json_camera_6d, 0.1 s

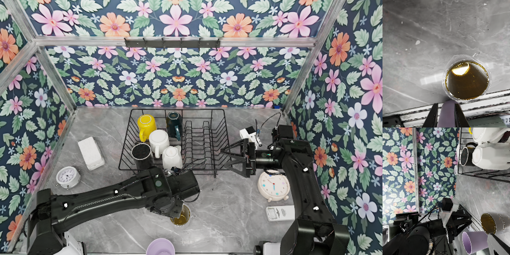R 112 99 716, -96 2 28, 24 57 78, 94. L -75 267 748, 2 49 87, 97 20 -14, 20. Camera 900, 1 -63 -78
{"right": {"position": [0.112, 0.099, 0.716], "rotation": [0.148, -0.819, 0.554, 0.240, 0.573, 0.783], "gripper": 0.094}, "left": {"position": [-0.075, 0.267, 0.748], "rotation": [0.244, -0.848, 0.471, 0.970, 0.203, -0.137], "gripper": 0.020}}

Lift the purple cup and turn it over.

{"right": {"position": [0.112, 0.099, 0.716], "rotation": [0.147, -0.820, 0.553, 0.240, 0.572, 0.785], "gripper": 0.095}, "left": {"position": [-0.073, 0.280, 0.708], "rotation": [0.204, -0.817, 0.540, 0.979, 0.171, -0.111], "gripper": 0.020}}
